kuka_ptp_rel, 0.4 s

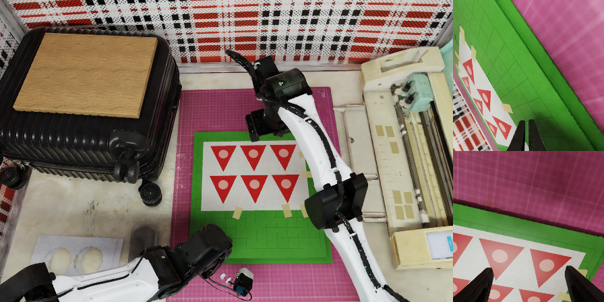R joints 25 163 175 -93 1 8, 493 -89 75, 15 3 -99, 26 -96 1, 79. L joints -56 88 33 4 -8 81, 215 22 43, 46 -44 -77, -56 54 -63, 3. Camera 9 -13 902, 46 4 -89, 1 -100 -4

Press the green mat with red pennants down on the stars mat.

R: PTP_REL {A1 -0.04, A2 -25.74, A3 -48.06, A4 17.24, A5 -0.12, A6 -0.03}
R: GRIP(64.9)
L: PTP_REL {A1 0.81, A2 1.80, A3 -3.18, A4 5.16, A5 0.53, A6 1.15}
